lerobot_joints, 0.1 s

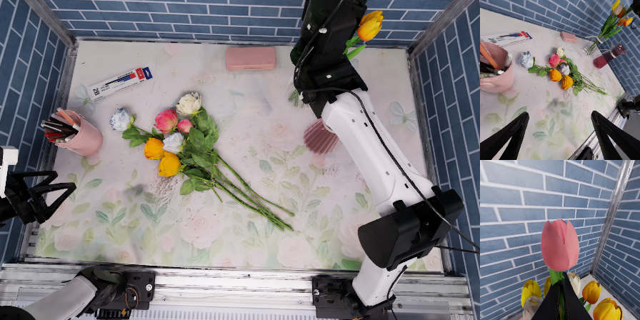R joints 22 122 113 9 49 -3, 596 -202 368, 89 -46 -1, -46 -89 5, 4. L joints 52 82 63 -81 56 67, 236 380 196, 59 -59 -54, -35 -80 49, 92. Camera 146 -9 747, 26 0 -96, 3 -100 1
{"right_j1.pos": 22.5, "right_j2.pos": 121.7, "right_j3.pos": 113.3, "right_j4.pos": 8.8, "right_j5.pos": 49.5, "right_j6.pos": -3.2, "right_grip.pos": 4, "left_j1.pos": 51.9, "left_j2.pos": 82.4, "left_j3.pos": 62.9, "left_j4.pos": -81.2, "left_j5.pos": 56.4, "left_j6.pos": 66.9, "left_grip.pos": 100}

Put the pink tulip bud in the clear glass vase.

{"right_j1.pos": 23.0, "right_j2.pos": 118.4, "right_j3.pos": 105.4, "right_j4.pos": 20.1, "right_j5.pos": 50.0, "right_j6.pos": -3.3, "right_grip.pos": 0, "left_j1.pos": 51.9, "left_j2.pos": 82.4, "left_j3.pos": 62.9, "left_j4.pos": -81.2, "left_j5.pos": 56.4, "left_j6.pos": 66.9, "left_grip.pos": 100}
